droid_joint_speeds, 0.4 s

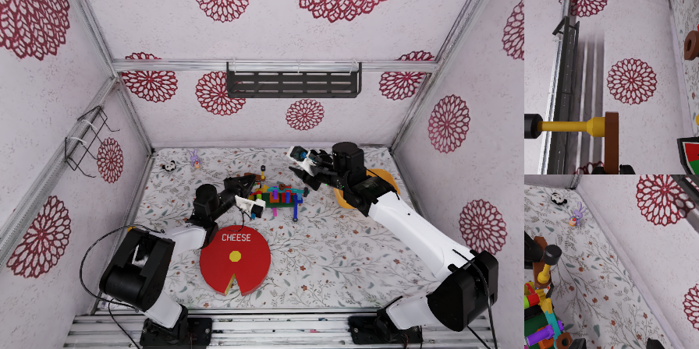R joints 27 84 76 -14 -14 -36, 388 -49 312, 68 63 -38, 72 -49 49, 36. L joints -20 91 38 53 24 91, 398 88 224, 72 -70 0, 1 1 -100, 8. Camera -129 61 885, 64 -1 -77, -1 -100 0

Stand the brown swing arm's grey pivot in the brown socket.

[0.00, 0.00, 0.00, 0.00, -0.01, 0.00, 0.58, -0.04, 0.62, 0.74, 0.36, 0.40, 0.39, 1.00]
